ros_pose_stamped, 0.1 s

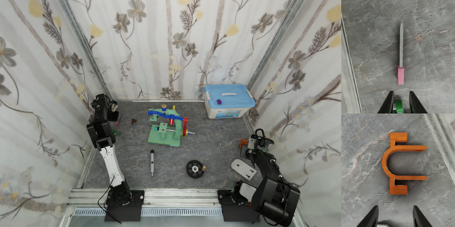R 235 -419 57, 47 -18 -87, -36 -93 -1, 45. L 492 476 64, 22 -1 -97, -7 -100 -1, 22. Camera -126 60 897, 63 0 -78, 0 -100 0
right_pose: {position: {x: 0.2353, y: -0.4189, z: 0.0566}, orientation: {x: 0.949, y: -0.177, z: 0.255, w: 0.045}}
right_gripper: {position: 0.0448}
left_pose: {position: {x: 0.4921, y: 0.4755, z: 0.0635}, orientation: {x: 0.993, y: -0.037, z: 0.113, w: 0.001}}
left_gripper: {position: 0.0217}

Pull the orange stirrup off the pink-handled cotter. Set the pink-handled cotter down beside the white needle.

right_pose: {position: {x: 0.2353, y: -0.4189, z: 0.0566}, orientation: {x: 0.950, y: -0.177, z: 0.254, w: 0.045}}
right_gripper: {position: 0.0452}
left_pose: {position: {x: 0.4920, y: 0.4752, z: 0.0632}, orientation: {x: 0.993, y: -0.038, z: 0.112, w: 0.002}}
left_gripper: {position: 0.0212}
